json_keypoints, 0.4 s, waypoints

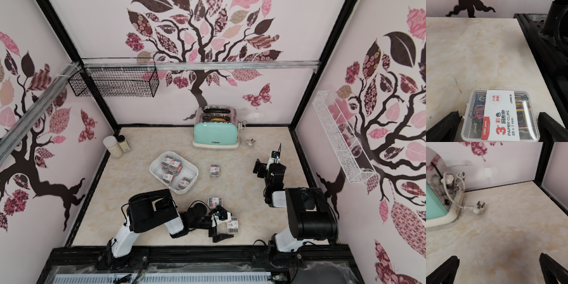R 391 -327 111, 93 -12 -35, -16 -98 -8, 93. L 127 -128 15, 0 -93 -37, -100 -1 0, 87. Camera -129 -60 899, 64 0 -77, -1 -100 -1
{"right": {"points": [279.6, -312.7, 153.6, 400.1, -271.7, 115.9, 381.6, -383.2, 106.3]}, "left": {"points": [126.3, -16.3, 59.2, 73.3, -128.3, 15.4, 180.4, -127.6, 15.0]}}

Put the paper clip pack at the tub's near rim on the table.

{"left": {"points": [131.8, 25.1, 157.1, 83.9, -85.8, 105.1, 191.2, -76.1, 97.5]}}
